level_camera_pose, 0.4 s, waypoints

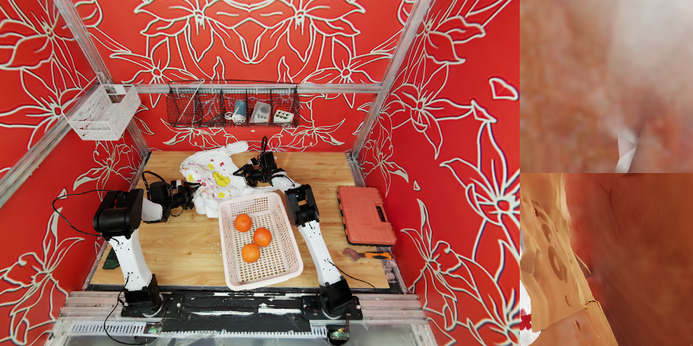R -112 835 685, -94 32 9, 31 95 -6, 59. L -284 823 594, 70 31 65, 21 -95 23, 72. Camera 871, 0 76 65, 100 0 0
R472709421406532509531595494059 L429706398570531565521405523072

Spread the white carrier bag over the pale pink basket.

R472709421406532509531595494060 L429705399570530565521405522031
